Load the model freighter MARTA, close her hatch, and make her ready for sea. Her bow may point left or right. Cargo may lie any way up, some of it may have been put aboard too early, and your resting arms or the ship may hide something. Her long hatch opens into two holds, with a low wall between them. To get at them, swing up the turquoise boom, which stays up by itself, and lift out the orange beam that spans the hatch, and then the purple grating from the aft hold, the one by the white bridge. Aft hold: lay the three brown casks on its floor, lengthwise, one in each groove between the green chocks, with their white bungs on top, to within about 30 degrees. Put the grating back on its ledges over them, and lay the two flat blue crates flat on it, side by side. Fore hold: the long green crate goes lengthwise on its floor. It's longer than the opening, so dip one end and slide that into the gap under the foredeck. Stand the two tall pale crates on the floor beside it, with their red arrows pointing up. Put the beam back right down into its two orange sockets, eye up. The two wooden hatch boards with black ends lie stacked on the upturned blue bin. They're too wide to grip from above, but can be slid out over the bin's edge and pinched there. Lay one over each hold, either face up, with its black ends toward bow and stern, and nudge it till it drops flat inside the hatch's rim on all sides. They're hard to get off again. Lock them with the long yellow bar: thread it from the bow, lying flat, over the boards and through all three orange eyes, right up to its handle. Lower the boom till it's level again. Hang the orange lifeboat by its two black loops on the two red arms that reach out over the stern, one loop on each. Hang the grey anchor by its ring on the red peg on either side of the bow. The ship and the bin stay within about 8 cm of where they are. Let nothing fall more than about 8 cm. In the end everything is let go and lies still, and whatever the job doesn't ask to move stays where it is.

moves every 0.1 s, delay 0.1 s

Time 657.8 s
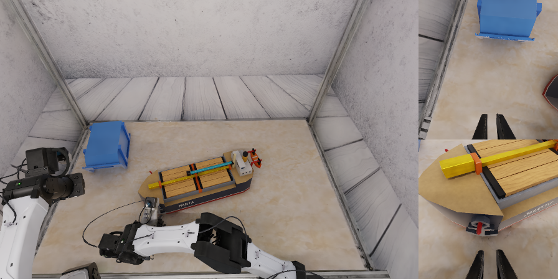C549 R455700334512562578599500484016 L390669346486583553597501524009

R547483503490511501500
R548488504490511501500
R549491502489510501500
R534494500492507501500
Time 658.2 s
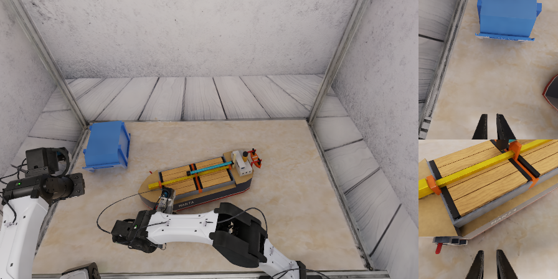C549 R469695336519569570596500474016 L390669346486583553597501524009

R533492501492507502500
R535492501492507503500
R544492502491508502500
R532491502494506503500
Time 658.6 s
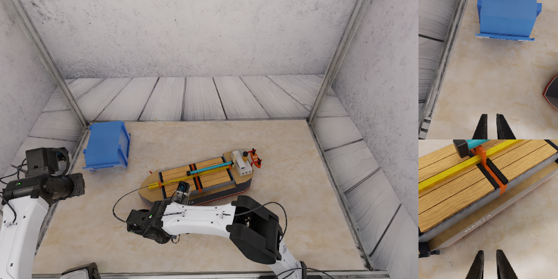C549 R481693338523574563594499466016 L390669346486583553597501524009

R530491502494506504500
R533493501493505503500
R541494502492506504500
R530493503494504503500
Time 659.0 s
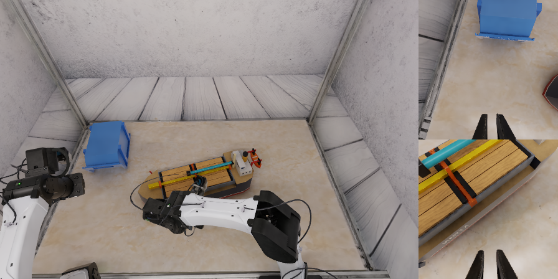C549 R493690339525579557591501459016 L390669346486583553597501524009

R529492502495503504500
R530493501495503504500
R539494501494504504500
R529493503495503504500
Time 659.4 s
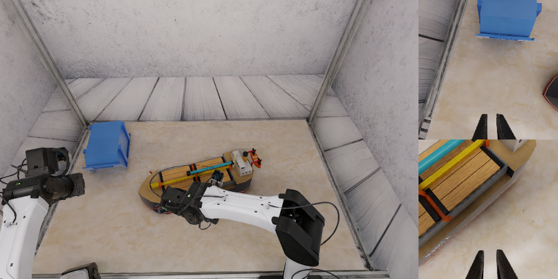C549 R504687340524582552589503454016 L390669346486583553597501524009

R527493503496502505500
R529495502496501504500
R539494503495502505500
R527493503497501504500
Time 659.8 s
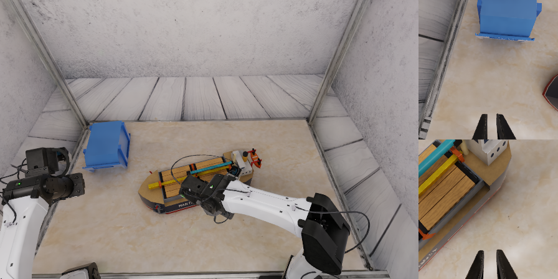C549 R515684342522585548586506449016 L390669346486583553597501524009

R526492503497500505500
R527495503497500504500
R536495504497501505500
R526494503498500504500
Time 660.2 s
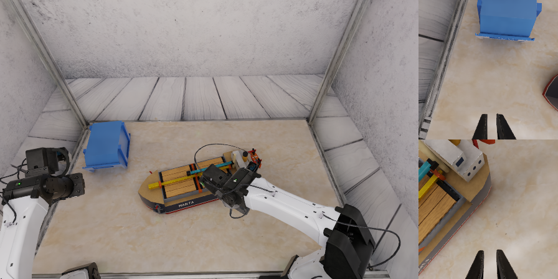C549 R526681344520587545583510444016 L390669346486583553597501524009

R524493503499499505500
R526494504499498505500
R535494505499500505500
R524494505500499504500
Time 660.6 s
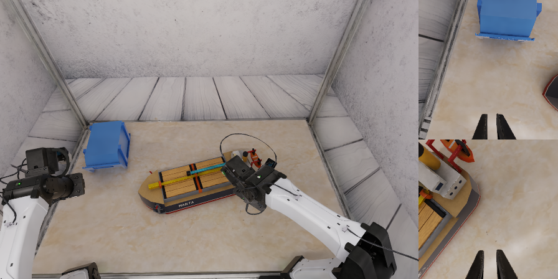C549 R538678345517588545579514441016 L390669346486583553597501524009

R522494505500497504500
R525495506500497504500
R534493507501499505500
R522493506502497504500
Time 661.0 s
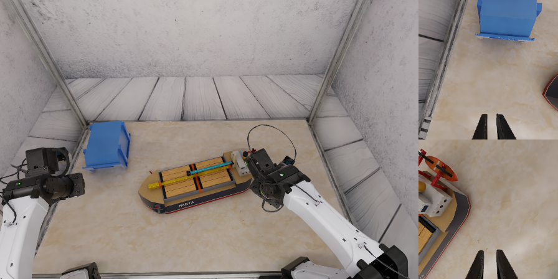C549 R549676346516588544576518437016 L390669346486583553597501524009

R520492507503495504500
R523493509503496504500
R533490511505498505500
R521491510505496504500
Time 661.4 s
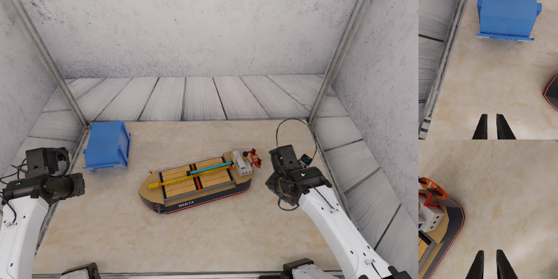C549 R560674347514588546573522435016 L390669346486583553597501524009

R517491509505495503500
R515492510505495502500
R519492510505497502500
R518491510506498502500
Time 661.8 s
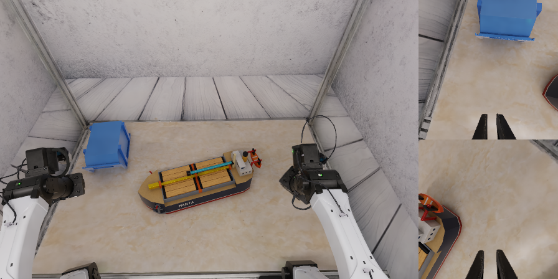C549 R568672348513587548571525435016 L390669346486583553597501524009

R512490510506497501500
R509490510506497501500
R507490510505497501500
R504491510505497501500
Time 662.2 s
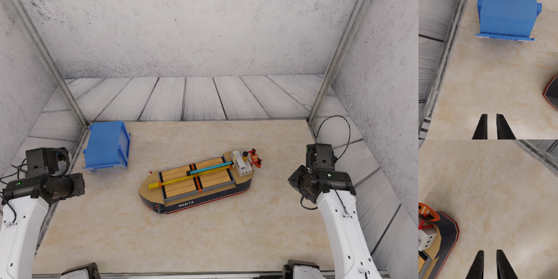C549 R573672348513586549570527434016 L390669346486583553597501524009

R504490510505497501500
R504489511506497501500
R506489511506498500500
R507488511506498500500
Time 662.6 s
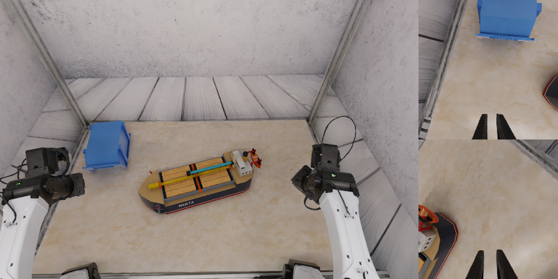C549 R575671348512586549570528434016 L390669346486583553597501524009

R505488511506498500500
R503489511506498500500
R500489511505498500500
R500489511505498500500
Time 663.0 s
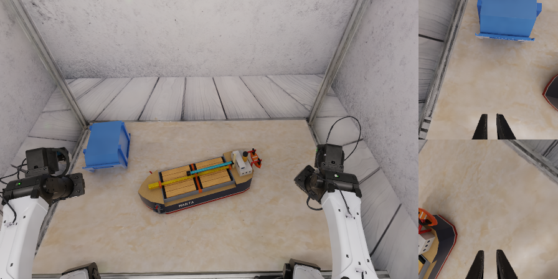C549 R576671348513586550570528434016 L390669346486583553597501524009

R500489511505498500500
R500489511505498500500
R500491510504498500500
R500494507503499500500
